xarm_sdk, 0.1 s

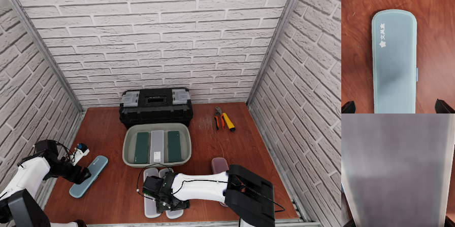R 125 -34 27, 6 -2 -100, 9 -100 3, 77. L 262 382 92, 30 -16 -94, -46 -89 0, 87. Camera -75 -41 822, 68 0 -73, -3 -100 -3
right.set_servo_cartesian([125.3, -34.4, 27.2, 178.3, -3.4, 5.2])
right.set_gripper_position(747)
left.set_servo_cartesian([262.0, 382.1, 92.4, 179.8, -19.8, -27.1])
left.set_gripper_position(840)

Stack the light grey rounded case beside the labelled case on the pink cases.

right.set_servo_cartesian([118.5, -33.9, 70.5, 179.9, -4.1, 4.0])
right.set_gripper_position(512)
left.set_servo_cartesian([262.1, 381.8, 92.4, 179.8, -19.8, -27.1])
left.set_gripper_position(850)
